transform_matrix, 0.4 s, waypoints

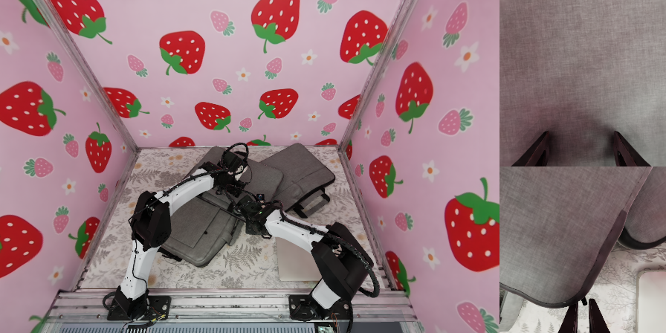R 267 -109 55, 36 2 -93, -4 -100 -3, 13. L 438 -11 79, 36 -23 -91, -57 -82 -2, 60. Camera -92 -88 879, 63 1 -78, 0 -100 -2
right matrix: 0.934 -0.037 0.356 0.267 -0.047 -0.999 0.017 -0.109 0.355 -0.033 -0.934 0.055; gripper: 0.013
left matrix: 0.738 -0.574 0.356 0.438 -0.528 -0.819 -0.226 -0.011 0.421 -0.022 -0.907 0.079; gripper: 0.060

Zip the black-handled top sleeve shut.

right matrix: 0.848 0.387 0.363 0.284 0.359 -0.922 0.144 -0.143 0.390 0.008 -0.921 0.056; gripper: 0.008
left matrix: 0.737 -0.584 0.340 0.433 -0.541 -0.812 -0.221 -0.009 0.405 -0.021 -0.914 0.075
